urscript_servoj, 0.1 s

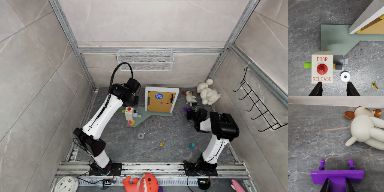R joints -9 111 33 52 -15 -7, 439 -333 39, 89 12 -44, 13 -99 0, 22. L joints -31 97 110 -81 -9 -24, 329 138 287, 41 -7 -91, -10 -99 3, 33. Camera -120 63 901, 64 0 -77, 0 -100 0
servoj([-0.1563, 1.9330, 0.5689, 0.8992, -0.2643, -0.1208]) # right
rq_move(196) # right
servoj([-0.5432, 1.6856, 1.9213, -1.4101, -0.1605, -0.4193]) # left
rq_move(164) # left

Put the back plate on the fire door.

servoj([-0.1560, 1.9002, 0.5744, 0.8669, -0.2650, -0.1217]) # right
rq_move(255) # right
servoj([-0.6263, 1.7541, 1.9932, -1.4102, -0.2346, -0.5091]) # left
rq_move(167) # left
